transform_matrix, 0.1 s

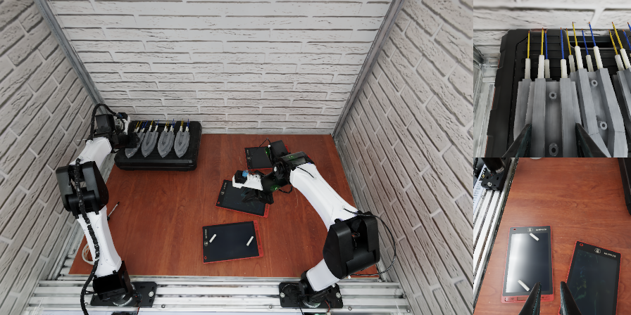R 260 -91 207, -6 70 -71, 100 8 -1, 17. L 595 410 128, 70 -8 -71, -5 -100 7, 42. Camera -134 -58 910, 63 0 -78, 0 -100 1
right matrix: -0.048 0.997 -0.064 0.260 0.713 0.079 0.697 -0.091 0.700 -0.012 -0.714 0.207; gripper: 0.017
left matrix: 0.709 -0.050 0.704 0.595 0.011 -0.997 -0.082 0.410 0.705 0.066 -0.706 0.128; gripper: 0.042

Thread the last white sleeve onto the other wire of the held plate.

right matrix: -0.050 0.997 -0.062 0.261 0.712 0.080 0.697 -0.093 0.700 -0.009 -0.714 0.209
left matrix: 0.665 0.000 0.747 0.605 0.002 -1.000 -0.002 0.425 0.747 0.003 -0.665 0.127; gripper: 0.000
